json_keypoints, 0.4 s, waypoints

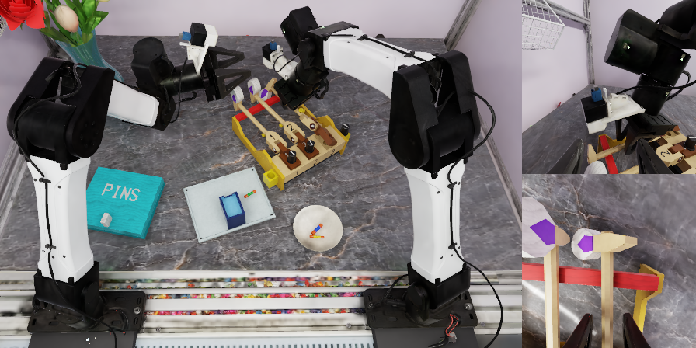R 457 -84 74, 29 19 -94, 63 -77 4, 26. L 462 28 178, 26 -96 6, -97 -26 0, 47. Camera -120 2 709, 51 -2 -86, -1 -100 1
{"right": {"points": [422.1, -106.5, 186.3, 442.8, -65.9, 72.9, 472.2, -101.9, 74.9]}, "left": {"points": [431.3, 143.8, 171.3, 429.6, 19.4, 178.3, 494.5, 36.7, 178.5]}}

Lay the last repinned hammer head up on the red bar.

{"right": {"points": [419.2, -107.9, 172.4, 439.4, -68.6, 58.6, 468.3, -103.8, 60.7]}, "left": {"points": [431.3, 143.8, 171.1, 429.4, 19.4, 178.1, 494.7, 36.8, 178.1]}}
